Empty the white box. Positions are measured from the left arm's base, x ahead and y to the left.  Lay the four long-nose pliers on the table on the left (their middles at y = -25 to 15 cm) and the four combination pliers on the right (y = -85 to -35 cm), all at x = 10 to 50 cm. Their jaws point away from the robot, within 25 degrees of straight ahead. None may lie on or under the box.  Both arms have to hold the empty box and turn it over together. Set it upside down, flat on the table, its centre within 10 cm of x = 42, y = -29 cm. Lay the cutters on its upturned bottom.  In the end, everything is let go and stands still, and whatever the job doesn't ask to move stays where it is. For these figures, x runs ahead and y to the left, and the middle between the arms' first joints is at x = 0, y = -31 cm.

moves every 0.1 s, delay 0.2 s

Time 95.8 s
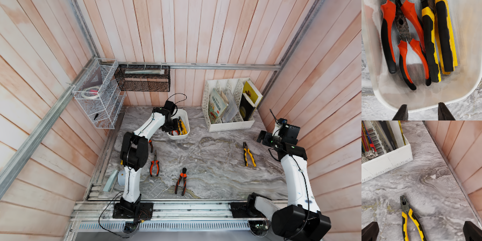C551 R623670356527567569593501462089 L497702394520593530597477507030

L516497520503489509500
L511498514502491505500
L510498512502493503500
L506498507502495502500
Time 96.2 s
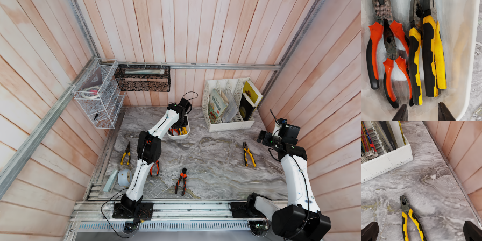C551 R623670356527567569593501462089 L504703401505594533599490514030

L507497506502496500500
L506496504502497499500
L506495506503497497500
L506496506503498497500
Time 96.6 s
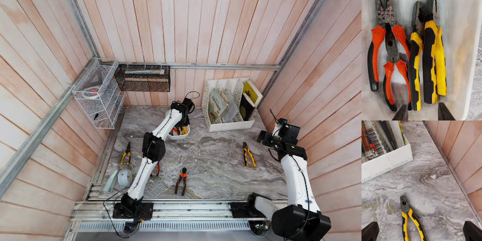C551 R623670356527567569593501462089 L504703401500595532599495516030

L507496507504498496500
L507496507504498497500
L506496507504499497500
L505497505503500498500
